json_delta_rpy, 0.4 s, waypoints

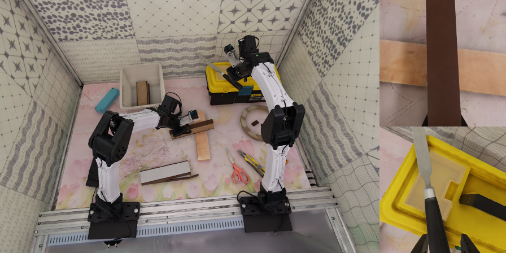R 535 -219 233, 58 11 -81, 42 -89 18, 35. L 356 -5 50, 12 -63 -77, -98 -18 -1, 22. Camera -158 9 920, 52 -2 -85, -4 -100 0

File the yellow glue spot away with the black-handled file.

{"right": {"position": {"x": 21.2, "y": 21.5, "z": -1.7}, "rotation": {"roll": -1.2, "pitch": -3.6, "yaw": 7.8}, "grip": 0.39}, "left": {"position": {"x": -0.3, "y": 0.1, "z": -0.2}, "rotation": {"roll": -0.2, "pitch": 0.2, "yaw": 0.1}, "grip": 0.00}}
